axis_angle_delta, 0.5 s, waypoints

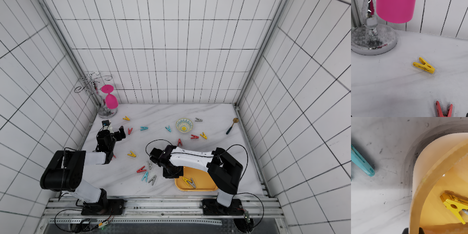R 142 -62 61, 0 -11 -99, 0 -99 11, 6. L 412 321 118, 94 14 -31, 17 -98 8, 92. Camera -134 -63 887, 64 0 -77, 0 -100 0

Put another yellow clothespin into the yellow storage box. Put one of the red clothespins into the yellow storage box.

right position: 0.1 0.1 0.2; rotation: 0.86 -0.50 -0.07 0.3; gripper: 3.2
left position: 1.7 -1.8 -0.7; rotation: 0.02 1.00 -0.09 13.7; gripper: 5.4
